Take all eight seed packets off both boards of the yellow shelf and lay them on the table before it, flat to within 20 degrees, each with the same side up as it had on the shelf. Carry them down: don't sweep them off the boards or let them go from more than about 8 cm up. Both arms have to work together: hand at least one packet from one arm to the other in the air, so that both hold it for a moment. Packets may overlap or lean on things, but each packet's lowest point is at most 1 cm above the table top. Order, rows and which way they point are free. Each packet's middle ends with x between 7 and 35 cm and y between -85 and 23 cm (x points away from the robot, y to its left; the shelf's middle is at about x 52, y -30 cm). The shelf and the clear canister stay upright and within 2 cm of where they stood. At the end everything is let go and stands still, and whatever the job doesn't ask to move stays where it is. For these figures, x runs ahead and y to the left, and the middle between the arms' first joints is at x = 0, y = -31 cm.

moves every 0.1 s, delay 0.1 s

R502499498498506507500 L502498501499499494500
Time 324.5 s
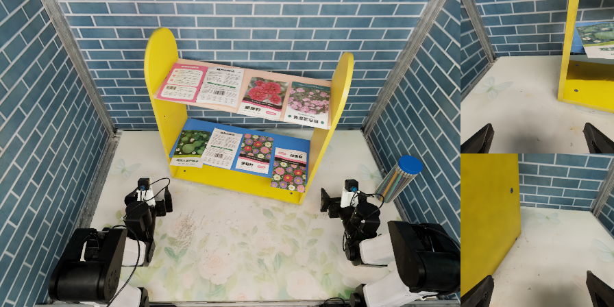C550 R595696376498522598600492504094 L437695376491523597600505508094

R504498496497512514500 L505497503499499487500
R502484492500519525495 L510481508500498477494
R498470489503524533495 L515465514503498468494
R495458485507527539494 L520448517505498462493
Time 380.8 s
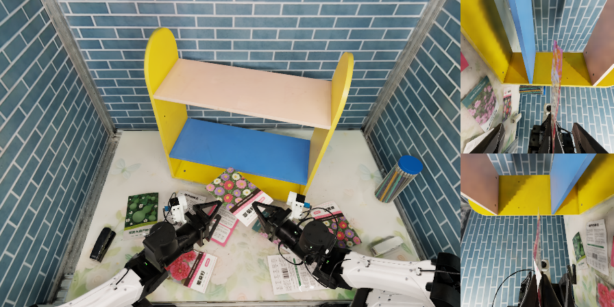C550 R520667345431501572501600499004 L498673345571509570506400507070

L515471515507499493489
L511475510506499494478
L509477508505499495484
L507478506504499495475
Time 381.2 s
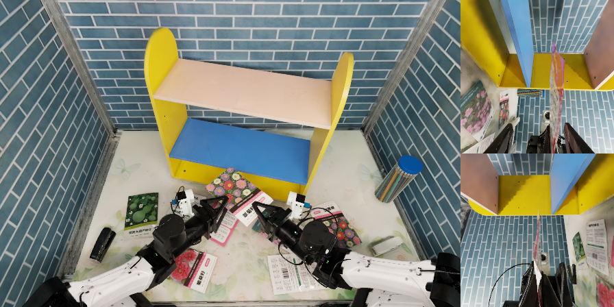C550 R520667345431501572501600499004 L501671348571507570505400505045

L506480506504499495482
L505482503503500496463
L503484502503500496471
R500496499 L503488501501500497490
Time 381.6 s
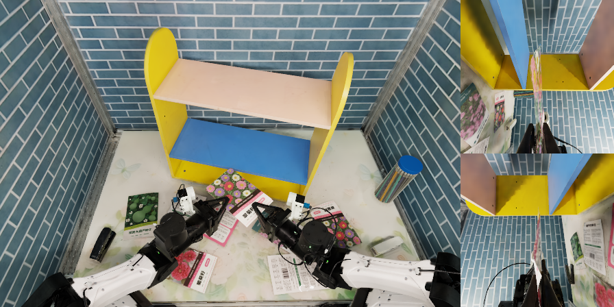C550 R520668345431503572502600498004 L501668350571503571502400502004

R500497499 L502491501
R500497499 L502492500
R500497499 L502492501
R500497499 L502492501
R500498499 L502493501
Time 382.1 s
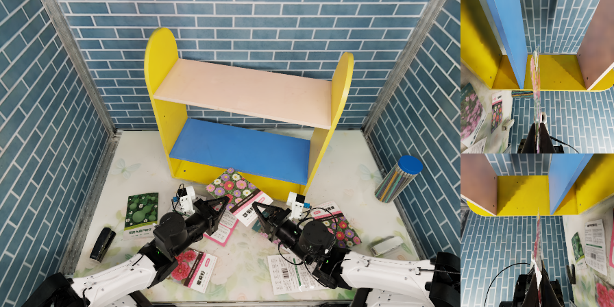C550 R520667345431502572502600499004 L501667350571503571501400502003

L502494500
L502496500
L502497500
L501498500
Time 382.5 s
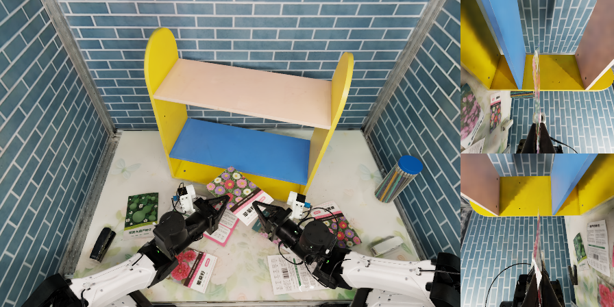C550 R520666345431501573501600499004 L502666350571502571501400502004

R500502500
R499503500
R499503500
R500503500499500498517
R500503500499500498517
R501505499499500498533
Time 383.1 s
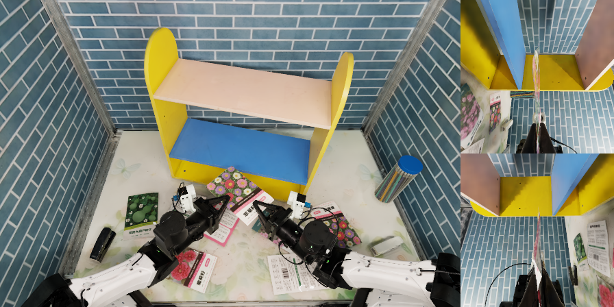C550 R520667345431502573502600500025 L502666349571502570501400502004

R503504497498500499521
R510505490498501498528 L499502500
R518507483497501498518 L500503499500501501496
R524508477497501498510 L500515495497505505496
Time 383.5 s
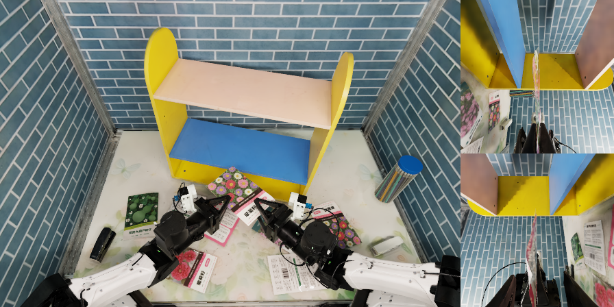C550 R522667342431502572503600499057 L502666349571502570501400502004

R527509476497502497500 L498527493494509508496
R524509479497502498500 L502548479490519515496
R521509482497501498500 L505565467487528520496
R514510489497501498500 L515573450488539523496
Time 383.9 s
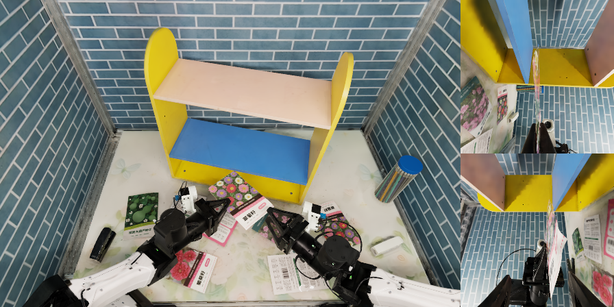C550 R530664334430499572500600501058 L503673347578513561510401508004

R508510493497501498500 L522574438490545523496
R503510497497501498500 L525570435494546519496
R502509499498501498500 L524563437498544515496
R502508501498501498500 L518554451500534510496
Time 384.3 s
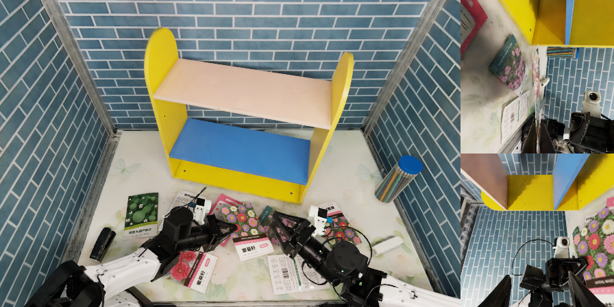C550 R532665332430499571500600501058 L510694332590535525534406509004

R501508501 L511546465501524506496
R501506501 L504530480502514501496
R501506501 L501519488503508499496
R501506501 L499515490503506499514
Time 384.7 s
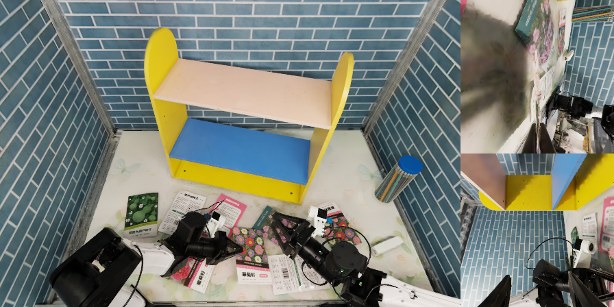C550 R532665332430500571501600501058 L512707325590542508542409506004

R501505501 L498517490502505499508
R501504501 L494519488499504502529
R501502501 L490518486497503505520
L491506489499503505527
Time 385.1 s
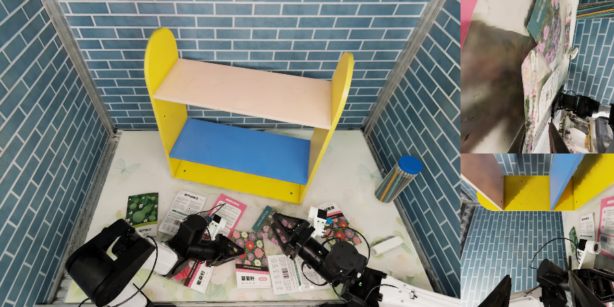C550 R532666332430501572502600500058 L512710325590543507543410505033

L492501491500503506516
L493500493500502505509
L495503495500502504500
L495508495499501504500
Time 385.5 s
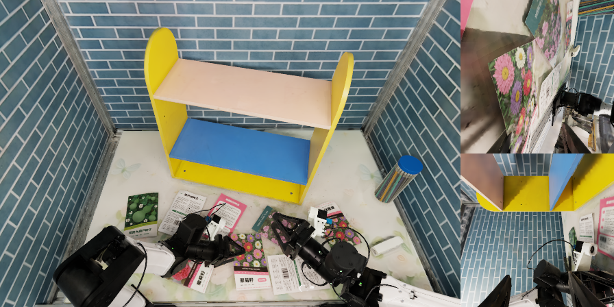C550 R532666332431501572502600500058 L511709324589546506546411504049

L495508496499501503500
L496506497
L497505497
L498504497
